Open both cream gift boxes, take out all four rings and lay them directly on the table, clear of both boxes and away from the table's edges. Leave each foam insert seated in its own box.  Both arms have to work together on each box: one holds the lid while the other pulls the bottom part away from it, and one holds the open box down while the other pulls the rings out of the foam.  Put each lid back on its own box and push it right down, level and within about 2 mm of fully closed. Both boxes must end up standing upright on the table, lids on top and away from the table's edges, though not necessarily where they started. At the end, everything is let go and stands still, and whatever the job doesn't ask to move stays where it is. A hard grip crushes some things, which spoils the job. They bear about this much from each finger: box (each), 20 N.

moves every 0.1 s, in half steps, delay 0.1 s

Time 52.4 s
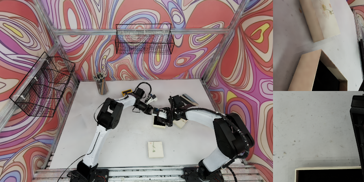C549 R531698355443580518520493598001 L533701368586537464511419442000

R498468504510498506500 L499508498
R498472504509498504500 L498508501
R498470504509498504500 L497508499
R498470504510498506500 L497508499
R498472504509498504500 L499508498
R498480504506498503500 L499508498
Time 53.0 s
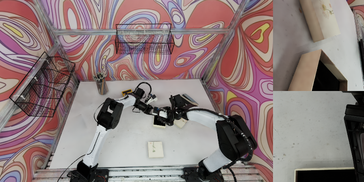C549 R531696356442579520520490597001 L533701368586537464511419442000

R498492501 L498508501
L498508501
L497506499
L497508499
L500508500
R522498487498502501500 L498500501501498502500
R547498473 L499492503
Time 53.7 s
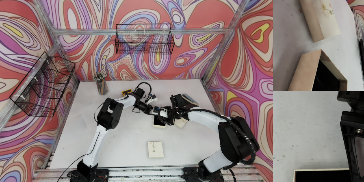C549 R531694356441578521520488597001 L533701368586537464511419442000

R580500442492502502500 L501484502504498500500
R602502422485500502500 L502476503506498499500
R603504410476496502500 L501462506508498498500
R595508405470494501500 L502448508510498497500
R583512400467490503500 L502434508513498495500
